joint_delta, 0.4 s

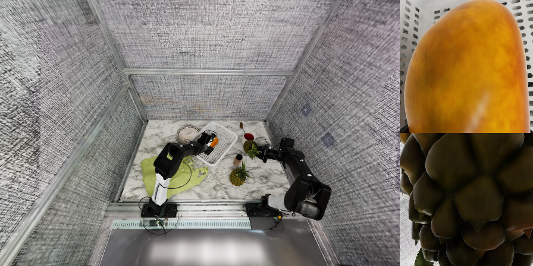R joints -22 76 52 -46 -69 54, 292 -254 205, 47 81 -35, -61 1 -79, 22. L joints -36 118 75 -7 -7 12, 430 14 48, 58 -27 -76, -64 -73 -23, 81. Camera -132 79 882, 64 -1 -77, -1 -100 1

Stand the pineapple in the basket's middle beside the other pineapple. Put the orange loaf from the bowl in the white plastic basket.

R404424436453471626478 L500499497507485498501
